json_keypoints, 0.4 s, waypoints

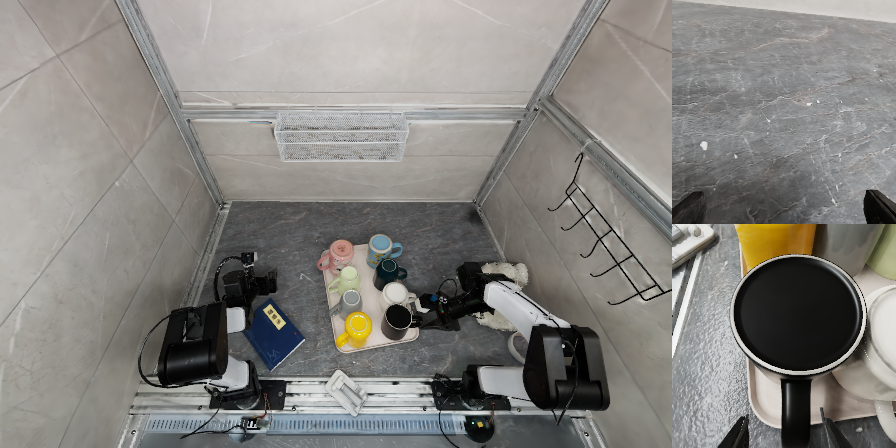R 182 -193 89, -4 71 -70, 100 3 -3, 43. L 356 322 61, 87 -12 -47, -7 -99 12, 93. Camera -116 68 891, 64 0 -77, 0 -100 0
{"right": {"points": [187.2, -278.6, 173.7, 150.7, -194.6, 90.1, 213.6, -192.4, 88.5]}, "left": {"points": [251.4, 336.0, 117.4, 352.3, 265.7, 67.4, 360.0, 377.8, 53.7]}}

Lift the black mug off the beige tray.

{"right": {"points": [188.9, -273.2, 162.9, 155.1, -188.0, 79.5, 217.1, -186.8, 78.6]}}
